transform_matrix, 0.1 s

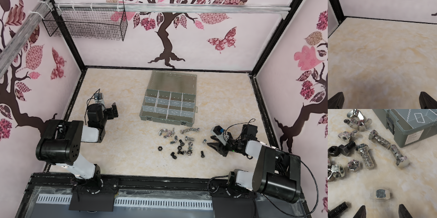R 216 -233 48, 42 69 -59, 85 -52 -1, 36. L 387 321 93, 91 10 -39, 12 -99 1, 88. Camera -161 0 897, 55 1 -83, 3 -100 0
right matrix: 0.311 0.851 0.422 0.216 0.496 -0.524 0.692 -0.233 0.811 -0.006 -0.585 0.048; gripper: 0.036
left matrix: 0.388 0.119 0.914 0.387 0.060 -0.993 0.104 0.321 0.920 0.015 -0.392 0.093; gripper: 0.088

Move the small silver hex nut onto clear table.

right matrix: 0.308 0.853 0.421 0.216 0.496 -0.522 0.694 -0.232 0.812 -0.005 -0.584 0.046
